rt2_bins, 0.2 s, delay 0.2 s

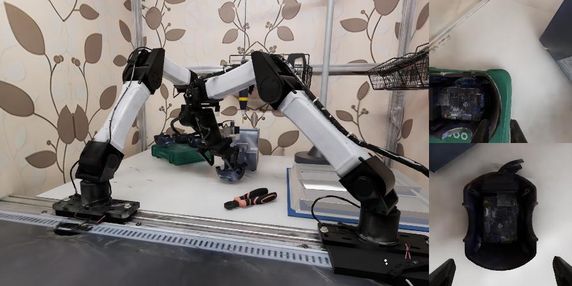R 304 58 62, 34 -23 -91, -53 -85 2, 97. L 546 193 122, 46 -13 -88, -55 -82 -16, 19. Camera -508 -114 287, 96 23 -18, 24 -97 0

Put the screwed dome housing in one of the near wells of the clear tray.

0 130 126 120 128 128 128 0 132 128 122 128 128 128 205
